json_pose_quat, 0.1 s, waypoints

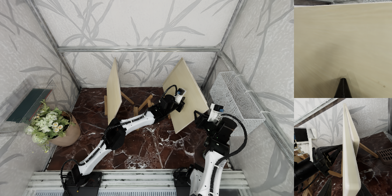R 282 -343 267, 94 22 -25, 10 -90 -43, 39. L 421 -291 230, 64 -75 -15, -76 -65 -1, 0. Camera -119 -57 880, 64 0 -77, 0 -100 0
{"right": {"position": [0.282, -0.343, 0.267], "rotation": [0.207, -0.785, 0.089, -0.577], "gripper": 0.039}, "left": {"position": [0.421, -0.291, 0.230], "rotation": [0.271, 0.687, -0.320, 0.593], "gripper": 0.000}}

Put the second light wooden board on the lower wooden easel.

{"right": {"position": [0.282, -0.343, 0.265], "rotation": [0.208, -0.784, 0.092, -0.577], "gripper": 0.000}, "left": {"position": [0.419, -0.291, 0.226], "rotation": [0.273, 0.690, -0.325, 0.586]}}
